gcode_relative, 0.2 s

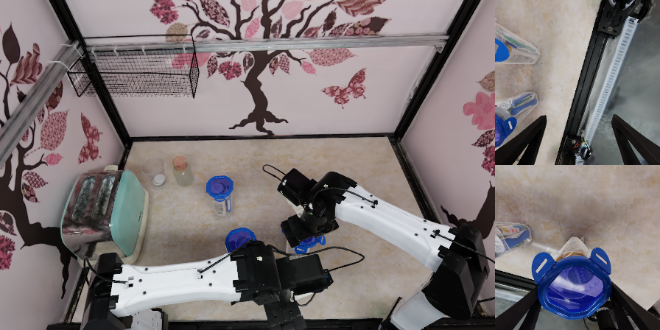R 224 -93 159, 12 3 -99, 37 -93 2, 86. L 46 -16 188, 6 -23 -97, -97 -26 0, 91. Camera -125 51 882, 64 1 -77, -1 -100 -2

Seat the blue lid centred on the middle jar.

T1 G91 G1 X-11.7 Y-3.2 Z9.0 A-0.3 B3.2 C-1.9 S74.8
T2 G91 G1 X0.2 Y0.0 Z0.5 A0.1 B-0.1 C0.0 S92.0
